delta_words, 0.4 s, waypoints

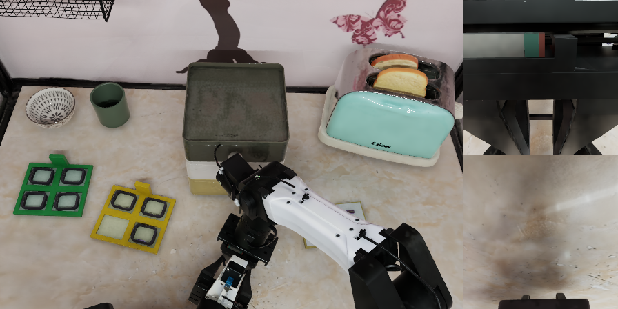R 21 812 267, -26 93 -24, 89 14 -43, 21. L 18 806 256, 38 28 88, 89 15 -43, 49. Camera 867, 1 84 54, 100 -2 0

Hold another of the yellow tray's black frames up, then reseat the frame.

R right 17 up 45 away 12 tipright 1 open 1 L left 3 down 17 near 1 tipnear 1 tipleft 1 close 15
